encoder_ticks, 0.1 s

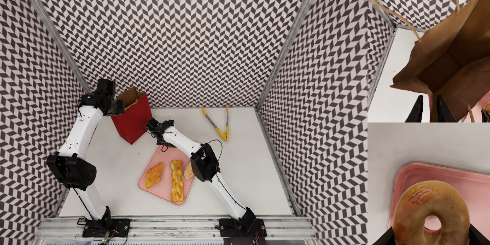R joints 46 145 136 -68 21 55, 421 37 49, 39 -11 -92, -21 -98 3, 76. L joints -6 108 118 -63 -13 -14, 479 294 268, 60 17 -79, 23 -97 -4, 17. Camera -104 -58 878, 63 1 -78, 0 -100 -2
2568,3701,3596,1273,2285,2669,76,1979,3272,3387,1331,1903,1891,17

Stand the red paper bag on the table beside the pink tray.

2575,3702,3668,1217,2294,2674,71,1979,3267,3381,1338,1902,1890,17
